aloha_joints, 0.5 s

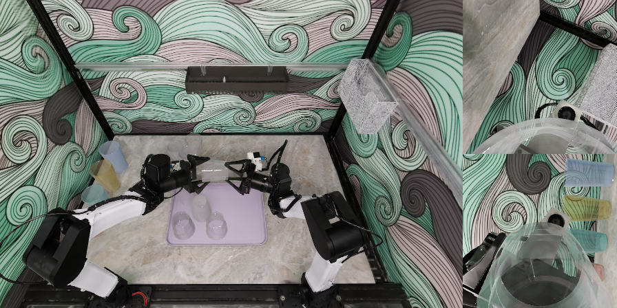R joints 19 100 41 60 -51 88, 353 -44 206, 34 94 2, 6 0 -100, 96. L joints -25 88 49 21 29 -103, 367 32 204, 53 -80 -27, 44 -1 90, 82. Camera -129 -58 877, 65 0 -76, 0 -100 -1
[-0.445, 1.542, 0.854, 0.373, 0.500, -1.794, 0.84, 0.332, 1.739, 0.709, 1.052, -0.897, 1.541, 0.99]

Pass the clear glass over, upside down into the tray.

[-0.448, 1.530, 0.846, 0.396, 0.506, -1.795, 0.69, 0.386, 1.762, 0.754, 1.048, -0.824, 1.526, 1.00]
